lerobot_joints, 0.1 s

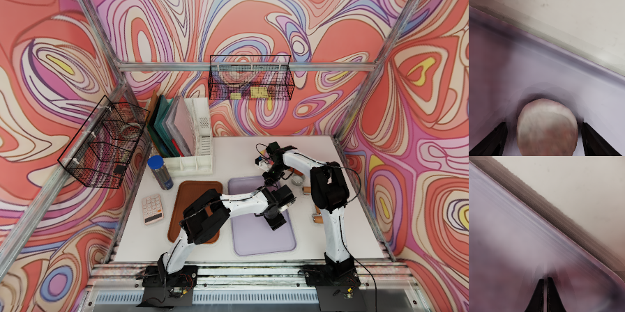R joints 22 129 98 -55 -13 -19, 403 -106 17, 1 24 -97, 66 -73 -17, 5. L joints -62 123 89 -40 0 1, 224 -110 18, 14 -25 -96, -88 -47 0, 74. Camera -128 59 870, 64 0 -77, 0 -100 -1
{"right_j1.pos": 22.4, "right_j2.pos": 128.9, "right_j3.pos": 98.0, "right_j4.pos": -55.2, "right_j5.pos": -12.7, "right_j6.pos": -18.8, "right_grip.pos": 5, "left_j1.pos": -62.1, "left_j2.pos": 122.6, "left_j3.pos": 89.4, "left_j4.pos": -39.8, "left_j5.pos": 0.2, "left_j6.pos": 1.3, "left_grip.pos": 80}

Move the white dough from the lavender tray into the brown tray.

{"right_j1.pos": 22.9, "right_j2.pos": 130.7, "right_j3.pos": 97.0, "right_j4.pos": -53.3, "right_j5.pos": -13.6, "right_j6.pos": -19.1, "right_grip.pos": 5, "left_j1.pos": -62.1, "left_j2.pos": 122.6, "left_j3.pos": 89.5, "left_j4.pos": -39.8, "left_j5.pos": 0.2, "left_j6.pos": 1.3, "left_grip.pos": 69}
